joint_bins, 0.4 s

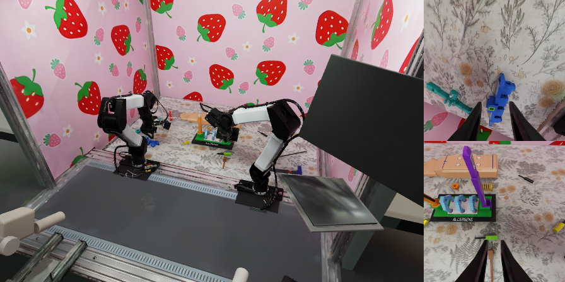R joints 68 72 46 -42 40 58, 198 -106 129, 70 3 -71, 3 -100 -1, 23. L joints 5 55 35 -56 2 87, 175 315 75, 25 -1 -97, -96 -14 -25, 45. Camera -871 -350 872, 78 25 -58, 30 -95 0

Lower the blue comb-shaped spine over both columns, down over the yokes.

129 129 128 128 128 129 62 117 124 121 131 106 132 119
